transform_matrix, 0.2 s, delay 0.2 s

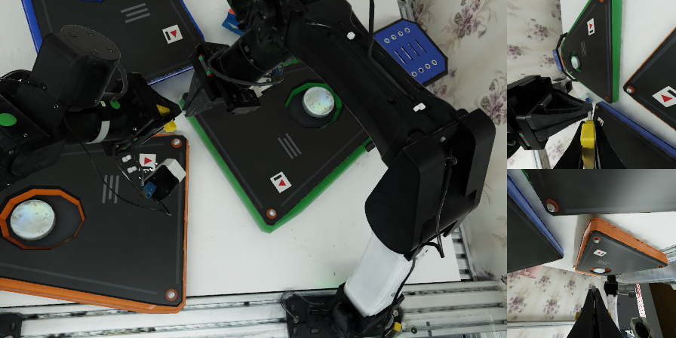R 301 -44 169, -17 56 -81, -90 -42 -10, 4. L 283 -10 186, 39 -69 -61, -19 59 -79, 11. Camera -11 -5 735, 35 -20 -92, -7 -98 19
right matrix: 0.394 -0.903 -0.170 0.301 -0.716 -0.417 0.560 -0.044 -0.577 -0.099 -0.811 0.169; gripper: 0.004
left matrix: -0.902 -0.190 0.387 0.283 -0.421 0.586 -0.693 -0.010 -0.095 -0.788 -0.608 0.186; gripper: 0.011

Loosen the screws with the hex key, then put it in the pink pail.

right matrix: 0.395 -0.904 -0.167 0.302 -0.720 -0.417 0.555 -0.044 -0.571 -0.099 -0.815 0.169; gripper: 0.028
left matrix: -0.902 -0.190 0.387 0.284 -0.421 0.586 -0.693 -0.010 -0.096 -0.788 -0.608 0.186; gripper: 0.000
